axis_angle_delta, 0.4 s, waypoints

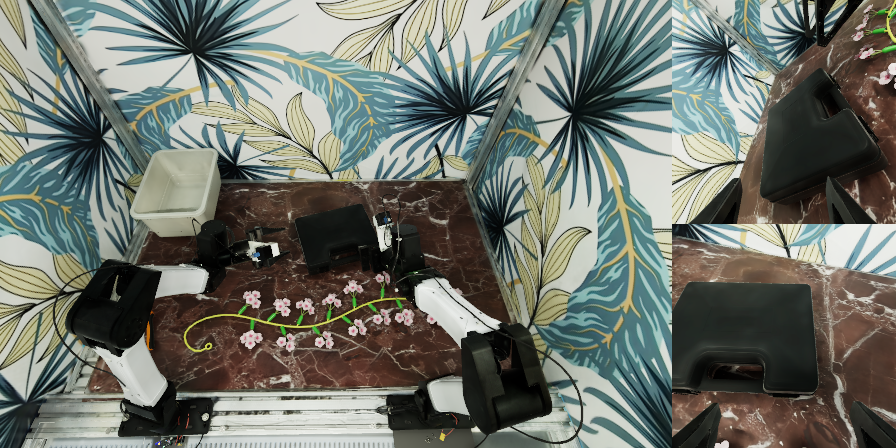R 383 -203 135, 77 26 -59, 31 -95 -1, 92. L 397 54 140, 40 -90 -19, -71 -17 -69, 60. Camera -99 -74 880, 60 -2 -80, -2 -100 1

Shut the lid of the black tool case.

right position: 0.3 -0.3 0.4; rotation: -0.14 -0.39 -0.91 1.6; gripper: 9.2
left position: 0.1 0.0 0.0; rotation: 0.89 0.42 0.16 0.4; gripper: 6.2
